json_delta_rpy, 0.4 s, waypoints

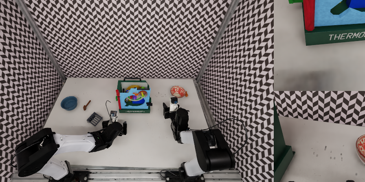R 391 -249 137, 96 19 -22, 20 -98 2, 48. L 289 67 83, 83 -15 -54, -14 -99 6, 93. Camera -109 -52 870, 64 0 -77, 0 -100 0

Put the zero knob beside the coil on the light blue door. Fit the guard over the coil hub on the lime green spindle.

{"right": {"position": {"x": 8.5, "y": -51.3, "z": 6.7}, "rotation": {"roll": -1.9, "pitch": 2.5, "yaw": 4.6}}, "left": {"position": {"x": -17.7, "y": 16.3, "z": 41.3}, "rotation": {"roll": -7.4, "pitch": 3.5, "yaw": 5.5}, "grip": 1.00}}
